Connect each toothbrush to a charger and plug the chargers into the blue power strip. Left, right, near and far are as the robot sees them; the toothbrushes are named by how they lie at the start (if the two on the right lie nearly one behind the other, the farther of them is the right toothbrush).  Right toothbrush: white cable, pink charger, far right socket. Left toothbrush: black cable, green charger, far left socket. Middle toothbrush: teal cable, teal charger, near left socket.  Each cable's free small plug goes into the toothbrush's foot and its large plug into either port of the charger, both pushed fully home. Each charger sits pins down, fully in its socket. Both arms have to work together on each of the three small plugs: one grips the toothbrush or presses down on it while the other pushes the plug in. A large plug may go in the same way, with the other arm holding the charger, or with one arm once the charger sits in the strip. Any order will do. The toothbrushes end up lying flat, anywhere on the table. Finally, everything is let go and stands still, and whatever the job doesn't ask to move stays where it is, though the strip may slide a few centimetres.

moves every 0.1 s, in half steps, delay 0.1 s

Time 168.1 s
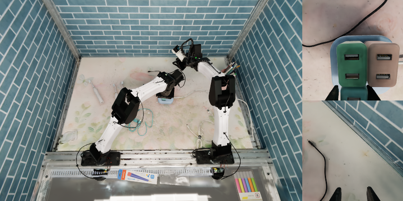C561 R540710442445563555564489576033 L521719381500596528600502493037

L502492499
hold
R489502498501496502500 L499484496
R479504495500494503500 L501470494
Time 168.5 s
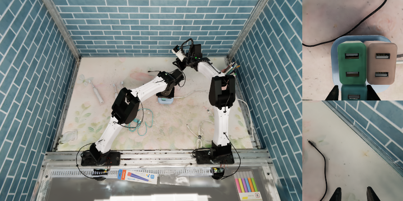C561 R540710442445563555564489576033 L521718381500596528600502493037

R461510494499492506500 L501452494
R447518491497488510500 L501442492
R431526490497486512500 L497440490
R416532486495484514500 L496444488
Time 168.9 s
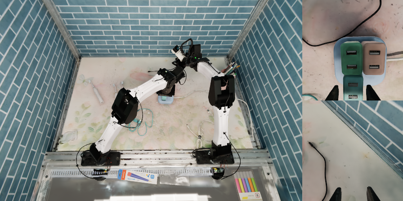C561 R538710442444562555563489577033 L522712381501596528600501493037

R411532485494482516500 L483460490496496501500
R412528487496484515500 L473474493493492497500
R415524488497484517500 L447494494488486497500
R417522488496486515500 L427498498485482493500
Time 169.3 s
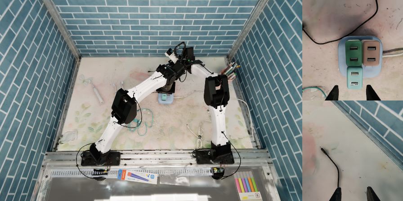C561 R527715440437559550558493581033 L520707381501596527600501494037

R423520489496486515500 L414490500489480491500
R429520487496488515500 L417478505494480485500
R439520487495488514500 L429472504498484484500
R443518486495490514500 L433478506498486484500
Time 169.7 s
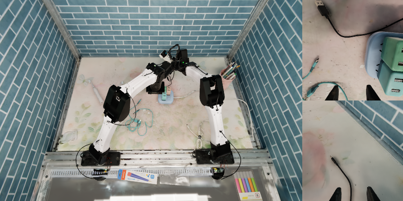C561 R517718439431556546553496585033 L504711381498599517600502505037

R445518488494490512500 L431484507498488487500
R445518488494488512500 L425490505496490488500
R455514488495490511500 L448486503500494490500
R463516487496492508500 L448484503500494490500
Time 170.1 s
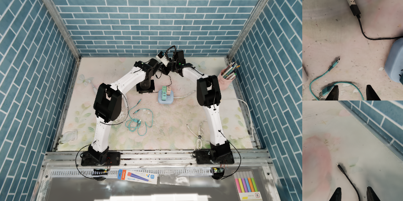C561 R510720439427553543550498586033 L491712382500599512599499514037

R469518485495492506500 L445484503500494490500
R469524488495492506500 L430490501496492491500
R471526487492494506500 L442488502500494493500
R475530486494494505500 L442488502500494493500
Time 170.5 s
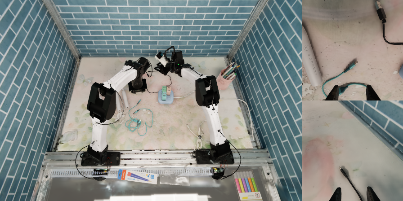C561 R508721439426552542549499587033 L480713383502600508598497520037

R479532488494496505500 L442488498498496494500
R482536488496496505500 L429490497497494492500
R483536487495496504500 L442488498498494494500
R484532484494496502500 L438490496498494494500
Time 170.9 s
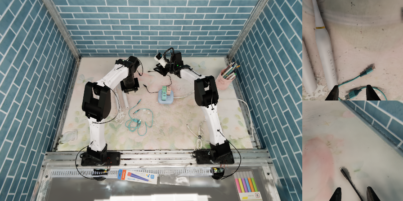C561 R507723439425551542548499588033 L469714384503600505597496526037

R486528483492496503500 L438490496496496495500
R484526482492496503500 L427492494494494495500
R486528481491496501500 L442490495496494495500
R486530481491496501500 L441492490495494496500
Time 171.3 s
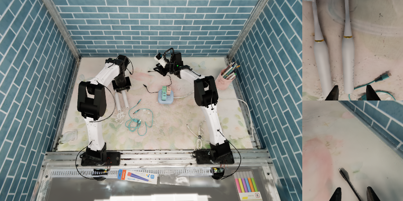C561 R507723440425550542548498588033 L458714385504600502595495532037

R487528482491496501500 L440496489492496496500
R491522487493496500500 L427500488489494495500
R497510492 L440498489492494496500
L440502492492494499500
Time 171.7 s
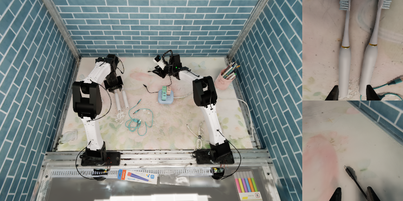C561 R505727437424551539546502589033 L446715385506600499593495537037

R503496500 L440506496490496497500
R503496500 L430510499488494497500
R503496500 L443510496490494497500
R503496500 L440510492489494498500
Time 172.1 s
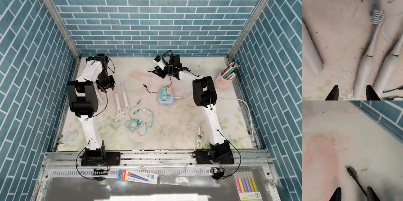C561 R505727437423551539546502589033 L435715386506600497590496543037

R503496500 L440508492488494497500
R503496500 L433508496486494498500
R501494502 L431510493484490499500
R501494502 L442510488483490497500
